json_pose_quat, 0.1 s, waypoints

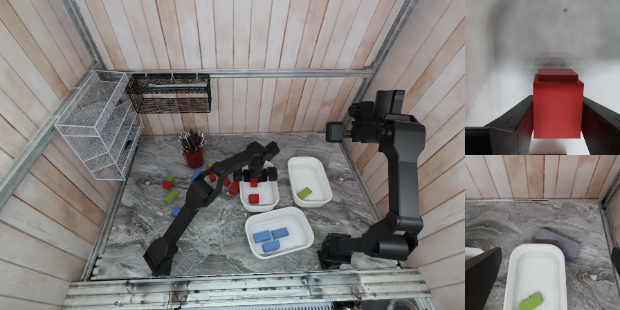R 302 -333 378, 74 0 -67, 0 -100 0, 86. L 336 -59 36, 13 0 -99, -2 -100 0, 27. Camera -199 56 875, 64 -2 -77, -3 -100 0
{"right": {"position": [0.302, -0.333, 0.378], "rotation": [0.001, -0.914, 0.001, -0.406], "gripper": 0.086}, "left": {"position": [0.336, -0.059, 0.036], "rotation": [0.001, 0.998, -0.012, 0.067], "gripper": 0.027}}

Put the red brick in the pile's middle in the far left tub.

{"right": {"position": [0.302, -0.332, 0.378], "rotation": [-0.002, -0.914, -0.001, -0.406]}, "left": {"position": [0.338, -0.060, 0.029], "rotation": [0.005, 0.998, -0.010, 0.069], "gripper": 0.031}}
